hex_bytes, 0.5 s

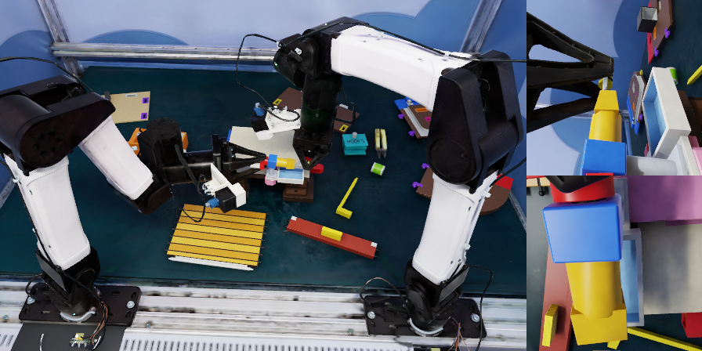R 89 539 537, -5 100 -3, 18 4 98, 25. L -8 547 539, 99 3 15, -2 99 -10, 17. Camera 686, 0 74 68, 100 0 0

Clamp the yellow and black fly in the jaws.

8047F87FE800800800C3A800800800800800800FFF
